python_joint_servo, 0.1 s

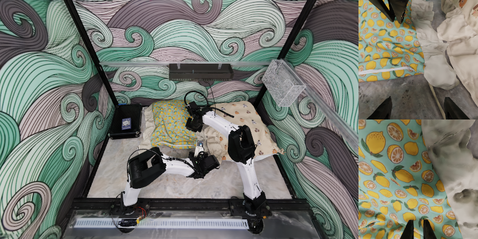R joints 33 129 112 -53 0 50, 436 -22 92, 30 19 -93, -26 -93 -27, 13. L joints -70 113 66 -11 -51 -48, 275 -52 75, 85 -4 -52, -7 -100 -5, 63. Camera -153 45 866, 66 1 -75, 1 -100 -1
right.servo_j([0.577, 2.246, 1.954, -0.932, 0.001, 0.881])
right.gripper.move(0.013)
left.servo_j([-1.217, 1.979, 1.154, -0.193, -0.898, -0.835])
left.gripper.move(0.063)

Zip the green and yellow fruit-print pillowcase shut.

right.servo_j([0.570, 2.078, 1.963, -1.001, -0.010, 0.870])
right.gripper.move(0.056)
left.servo_j([-1.234, 1.883, 1.157, -0.398, -0.951, -1.007])
left.gripper.move(0.093)
